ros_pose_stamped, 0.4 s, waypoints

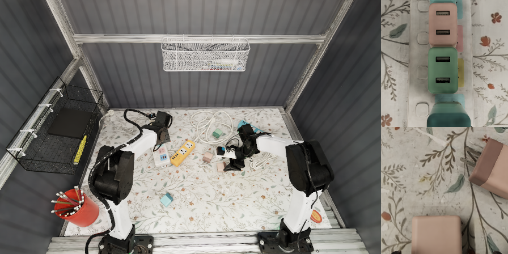R 335 -119 45, 1 58 -82, 100 0 2, 66. L 454 212 101, 54 16 -83, 29 -96 1, 26. Camera -114 66 874, 64 -2 -77, -3 -100 0
right_pose: {position: {x: 0.3353, y: -0.1189, z: 0.0446}, orientation: {x: -0.670, y: -0.677, z: -0.220, w: 0.209}}
right_gripper: {position: 0.0660}
left_pose: {position: {x: 0.4535, y: 0.2124, z: 0.1008}, orientation: {x: -0.945, y: -0.141, z: -0.292, w: 0.040}}
left_gripper: {position: 0.0257}

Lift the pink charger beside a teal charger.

right_pose: {position: {x: 0.3305, y: -0.1156, z: 0.0208}, orientation: {x: -0.672, y: -0.678, z: -0.208, w: 0.213}}
right_gripper: {position: 0.0664}
left_pose: {position: {x: 0.4580, y: 0.2163, z: 0.0917}, orientation: {x: -0.947, y: -0.137, z: -0.287, w: 0.037}}
left_gripper: {position: 0.0004}
